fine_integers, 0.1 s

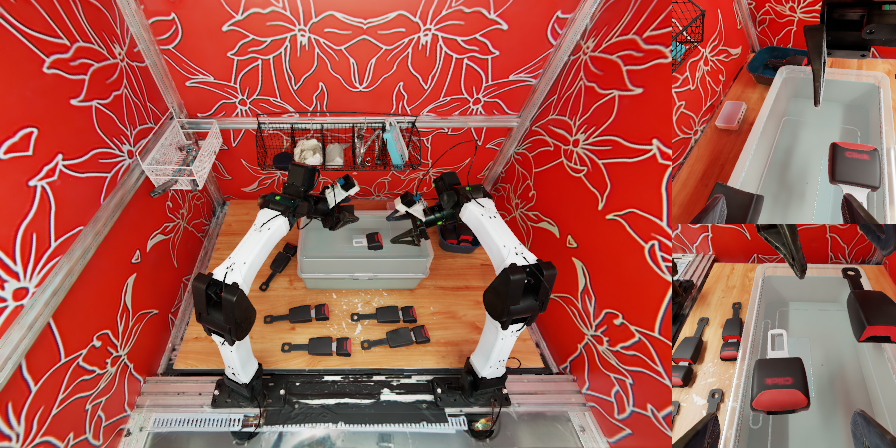R 364 -99 280, 0 88 -47, 100 2 3, 76. L 405 23 319, 31 -83 -47, -95 -28 -15, 69. Camera -129 66 887, 65 0 -76, 0 -100 0
36436,-9875,28024,-15344,-15911,-9510,7554,40460,2344,31918,17973,-14775,12108,6905

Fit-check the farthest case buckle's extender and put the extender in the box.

36047,-8706,27679,-15928,-15743,-9079,7618,43048,5444,32108,16631,-15210,11259,6818
